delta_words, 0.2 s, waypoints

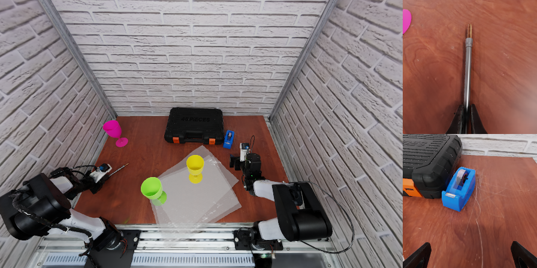R 225 727 433, -5 47 88, 100 -4 8, 94. L -500 784 327, 25 74 62, 71 29 -64, 9. Camera 805, 1 78 63, 100 -1 0

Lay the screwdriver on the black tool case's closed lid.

R right 0 L left 3 down 3 away 1 tipnear 1 tipleft 1 close 9
